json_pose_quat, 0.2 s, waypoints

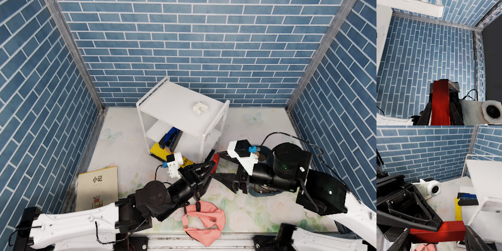R 145 -33 390, 37 89 -28, 93 -38 2, 63. L 144 -13 382, 61 -79 10, 6 17 98, 20. Camera -125 63 893, 64 -2 -77, -1 -100 1
{"right": {"position": [0.145, -0.033, 0.390], "rotation": [0.329, -0.659, -0.452, -0.503], "gripper": 0.063}, "left": {"position": [0.144, -0.013, 0.382], "rotation": [0.718, 0.616, 0.264, 0.185], "gripper": 0.020}}

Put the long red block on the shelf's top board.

{"right": {"rotation": [0.333, -0.661, -0.448, -0.501], "gripper": 0.055}, "left": {"rotation": [0.721, 0.613, 0.264, 0.185], "gripper": 0.005}}
